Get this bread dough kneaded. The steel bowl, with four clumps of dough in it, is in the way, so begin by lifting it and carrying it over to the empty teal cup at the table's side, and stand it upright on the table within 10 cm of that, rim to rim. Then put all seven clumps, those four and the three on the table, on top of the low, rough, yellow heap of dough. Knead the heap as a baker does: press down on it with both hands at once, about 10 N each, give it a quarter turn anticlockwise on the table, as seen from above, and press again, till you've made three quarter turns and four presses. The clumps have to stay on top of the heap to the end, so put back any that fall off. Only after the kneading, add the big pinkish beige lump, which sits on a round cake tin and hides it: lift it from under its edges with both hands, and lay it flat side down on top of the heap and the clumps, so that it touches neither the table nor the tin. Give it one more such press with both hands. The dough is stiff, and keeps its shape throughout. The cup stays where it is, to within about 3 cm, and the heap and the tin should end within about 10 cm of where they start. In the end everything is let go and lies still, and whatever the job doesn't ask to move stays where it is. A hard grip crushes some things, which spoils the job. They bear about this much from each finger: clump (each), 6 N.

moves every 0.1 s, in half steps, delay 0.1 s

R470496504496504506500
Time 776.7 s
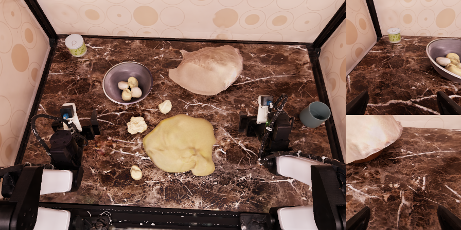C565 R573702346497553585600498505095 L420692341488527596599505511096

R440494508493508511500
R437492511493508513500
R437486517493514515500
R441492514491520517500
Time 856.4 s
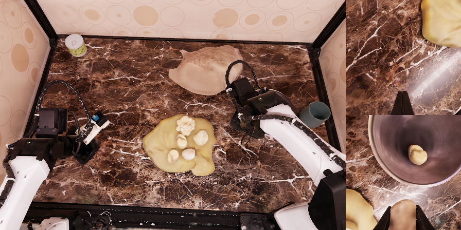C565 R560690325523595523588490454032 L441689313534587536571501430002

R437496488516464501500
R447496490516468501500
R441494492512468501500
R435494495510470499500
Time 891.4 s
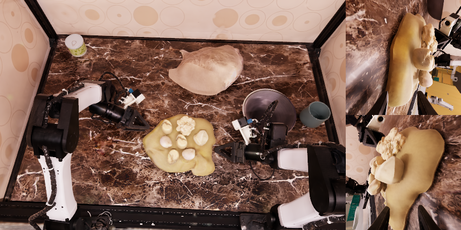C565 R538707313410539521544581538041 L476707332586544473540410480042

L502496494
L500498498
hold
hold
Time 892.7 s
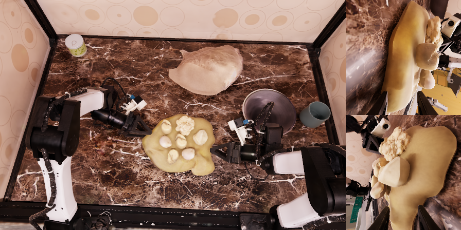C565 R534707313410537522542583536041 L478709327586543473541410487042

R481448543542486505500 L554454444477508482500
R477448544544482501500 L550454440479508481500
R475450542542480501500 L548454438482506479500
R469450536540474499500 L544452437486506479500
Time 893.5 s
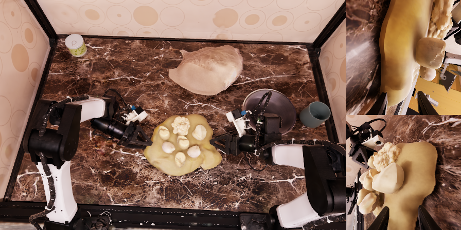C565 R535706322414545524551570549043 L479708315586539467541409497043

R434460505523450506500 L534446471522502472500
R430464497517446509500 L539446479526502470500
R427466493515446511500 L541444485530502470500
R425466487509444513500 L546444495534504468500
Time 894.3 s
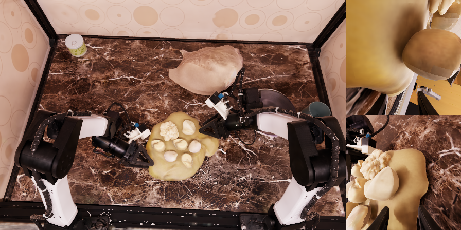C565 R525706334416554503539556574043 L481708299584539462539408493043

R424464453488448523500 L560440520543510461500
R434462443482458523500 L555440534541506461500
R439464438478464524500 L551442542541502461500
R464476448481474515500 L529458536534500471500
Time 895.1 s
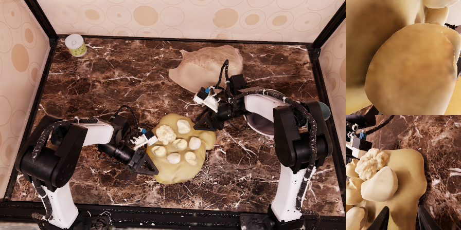C565 R520708337419558488523550583043 L484708293582539458536408484043

R547500511487500489500 L453488513516502505500
R558474520489500491500 L445470518514504505500
R556458524493500490500 L444458526512504503500
R549458519493498492500 L450456526514504503500
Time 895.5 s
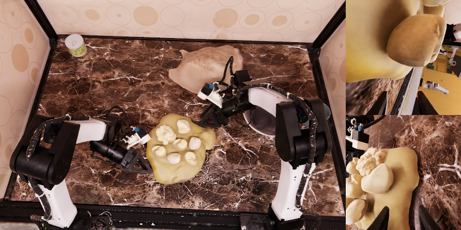C565 R525705341420558487524551582043 L478706295583540460536408483043

R532484496487496493500 L465468511510506503500
R519504485485496493500 L480482497508508505500
R509518481485496493500 L492490497508508505500
R505522484487498493500 L496494500510506503500
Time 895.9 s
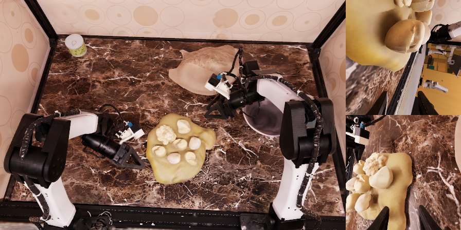C565 R529699344420559487524551582043 L474703296583540460536408482043

R500500500500500500500 L500500500500500500500
R500500500
hold
R502500496
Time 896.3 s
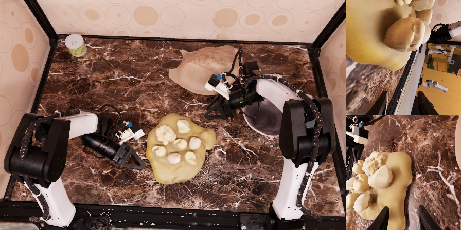C565 R529700345420559488524551583043 L474703296582540460536408482043

R502500494
R502500494
R502500494
R502500494
R502500494
R502500494
R500498496
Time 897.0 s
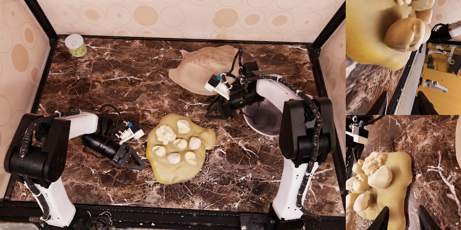C565 R529700344420559487524551583043 L474703296582540460536408482043

hold
hold
hold
hold
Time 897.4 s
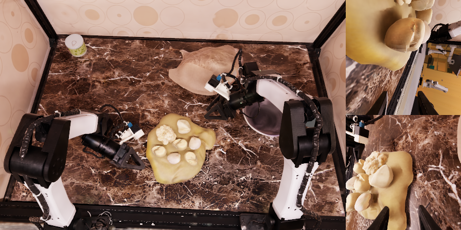C565 R530700344420559487524552582043 L474703296582540460536408482043

R502482476496508502500 L487496513
R505462454492516505500 L472492524498498502500
R505458458494516506500 L472492526
R506444468499522510500 L472494534498498506500
R510446465495530514500 L476496534497500508500
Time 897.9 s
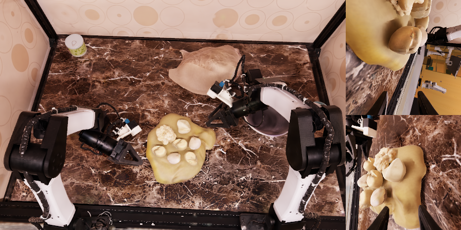C565 R530696335419558487529557577043 L472701300584539462535408483043

R509462463493528513500 L480498531497502508500
R513470481491532515500 L485500541495500508500
R514480499491538517500 L492502551493498511500
R518500501487544519500 L502510560497496508500
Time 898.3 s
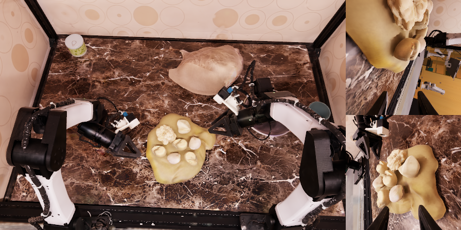C565 R532691326415553495536563569043 L471700306583540462537408484043

R522508502487546519500 L512514561499494508500
R524522500493542519500 L510518549500492506500
R526530496497538516500 L505520544504492502500
R526532494501532514500 L505518538508492499500
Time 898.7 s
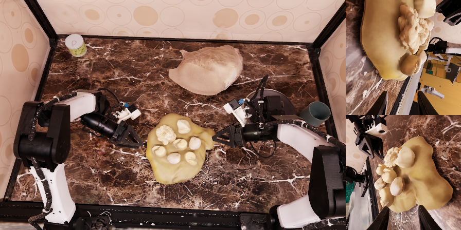C565 R536696320413548507545574550043 L472702315584542465540409486043

R517514509507522510500 L504514530508494499500
R511506515511518509500 L504510528510494497500
R507506516513516509500 L506508526510496495500
R508512505509516507500 L506508524510496495500
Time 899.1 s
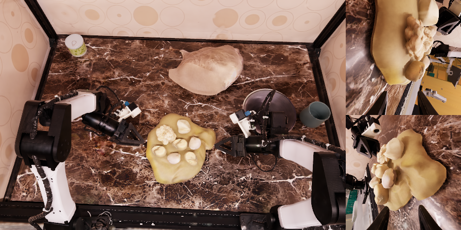C565 R538702315412545515547578541043 L472704318584543468541410485043

R507510510509514507500 L506510522508496495500
R507502516510512505500 L505508520508496497500
R506496522512510503500 L503506518506496498500
R500496522512508503500 L507508514
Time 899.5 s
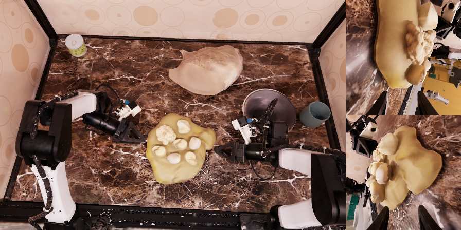C565 R539706312412543520548580536043 L473705319585543470540410483043

R496498524512506501500 L511508509
R492500525512504501500 L513510507
R488504525510504501500 L514510505
R487508521508502499500 L514510503
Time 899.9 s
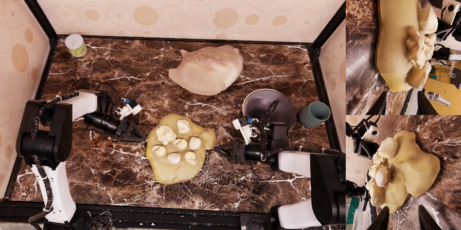C565 R538706314412541523547581536043 L474705321585544471540410482043

R493508519508504497500 L510510501
R499504520510504497500 L506508502
R501502518510504497500 L504508502
R503504518508504495500 L502506502
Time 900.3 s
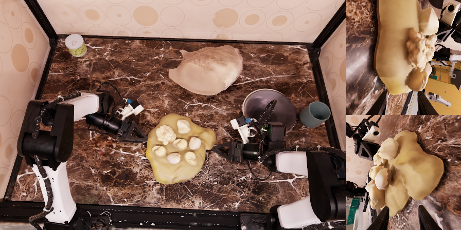C565 R537706314411540523546581536043 L475706321585544471540410482043

R503504516508502495500 L502506502
R501504512506502496500 L502506500
R501502510 L502504500
R501500508
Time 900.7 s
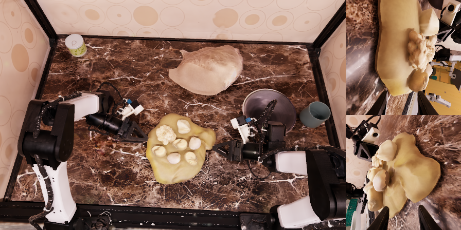C565 R537707315412541525548580537043 L475706321586543472540410482043

R500500506
hold
hold
hold
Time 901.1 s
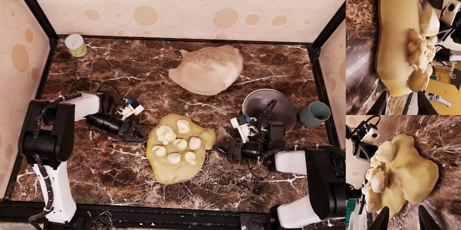C565 R537707316413542526549579537043 L475706321586543472539410482043

hold
R486496507502500502500 L514500497
R471496514 L532502496
R461492519506498504500 L543500489496502498500
R462486525508498505500 L545492489496500494500
R468470528519496509500 L539480483491500491500
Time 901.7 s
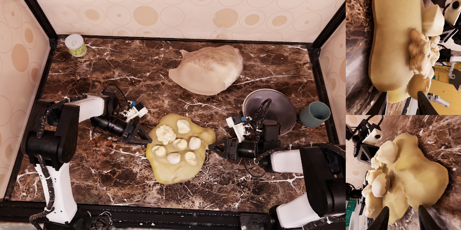C565 R533707317412541524547580537043 L479708319585543470540410485043

R472454530529490512500 L540470473489504485500
R472446524531486514500 L544460467489506481500
R467440518531484516500 L545450459486506477500
R463440515527484518500 L541450459490506475500
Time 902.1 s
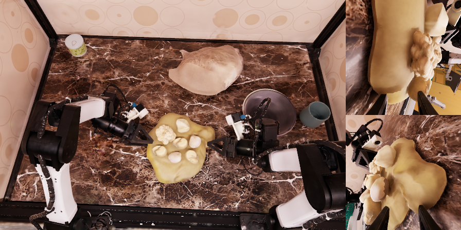C565 R533707319413541528549579537043 L479708318586542470541409489043

R457442511524484520500 L539450461492504474500
R446442508520484523500 L538448465500502474500
R440442504518484523500 L534446469506502473500
R434442503514480523500 L534444471512504473500
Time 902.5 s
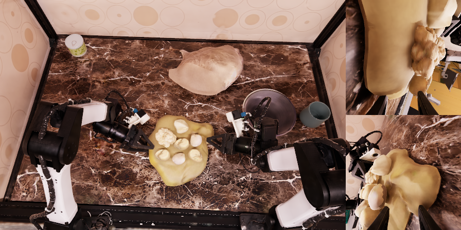C565 R532707323415541534552577536043 L480708312586539466539408494043

R430444501512478525500 L535442479518504471500
R428444499512472525500 L537442487524504470500
R425446493510468525500 L538442493528504468500
R429446485510466523500 L537440507528502468500
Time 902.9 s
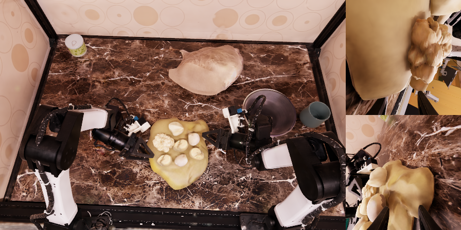C565 R529707328416540537552578534043 L481708305585538464539408495043

R432446477510466523500 L535440518530500468500
R457462483509476517500 L521454517526502478500
R479476491505486512500 L505468516525502486500
R506490494500492506500 L483478519526502492500
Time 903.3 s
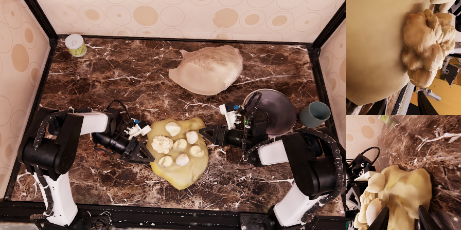C565 R527707331416540537552578534043 L481708303585538463538408493043

R528504498496498502500 L465488517526502498500
R532510502496500500500 L463494515524500502500
R541494485 L449478520520500505500
R546474471 L441462520516502505500
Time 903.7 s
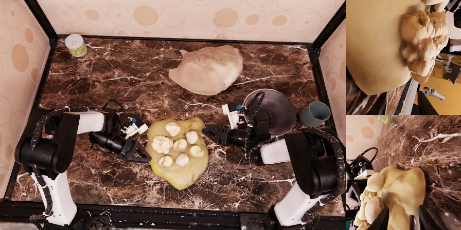C565 R529708331416540537552579532043 L478708304586539466537408487043

R545462461 L439454520512504505500
R541458455 L445452520510506505500
R523480460496494500500 L464464505508508505500
R508500465492494501500 L479476493504508506500
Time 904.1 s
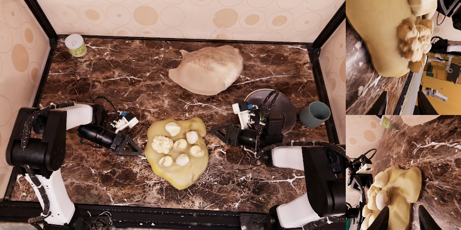C565 R536701329417540539553578534043 L471703308586540469537408484043

R496510474492494501500 L489486489504506506500
R495508482496496502500 L494490494506506506500
R500500500500500500500 L500500500500500500500
L500500500
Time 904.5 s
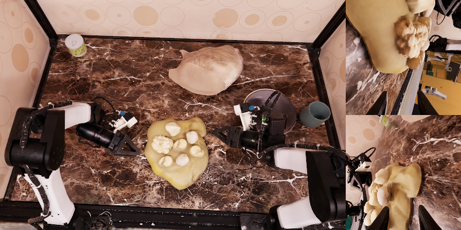C565 R537702327417541538553578532043 L470703308586540468537408484043

hold
hold
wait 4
R490498503494494494500 L504494496509498509500
R478494506487488489500 L508490493515494517500
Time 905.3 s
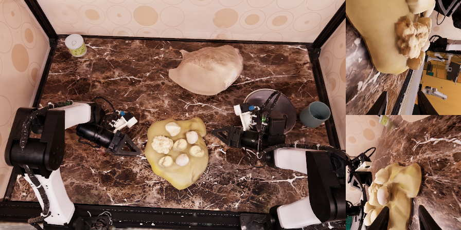C565 R537702327417541538553578532043 L470703307586540468537408484043

R469492510481480481464 L522484492524494522463
R464498505474478478464 L530482504530492528463
R468512494466476474483 L541494509528492526483
R471524482460476471500 L547506515524490522500
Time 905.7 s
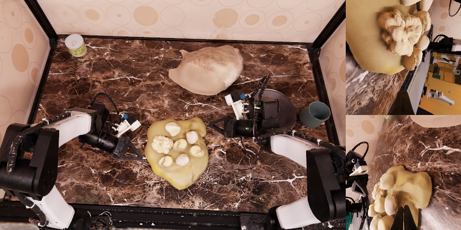C565 R531697333417548528555576535004 L475700303583549472544413478002

R478532474460478471500 L534508522528486526500
R484530471462480473500 L518504529536482529500
R492534467468484476500 L511506535536482525500
R494534468473486482500 L511514541531484520500
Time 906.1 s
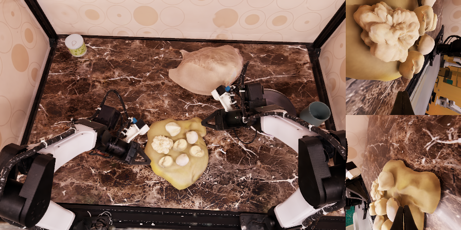C565 R525698334421560511560574530004 L480700300577560479554421472002

R496536468481490487500 L511530543523488514500
R496536472487494491500 L511534539519492509500
R499530480492498495500 L509528537517494507500
R501524484496498496500 L504522532514494505500
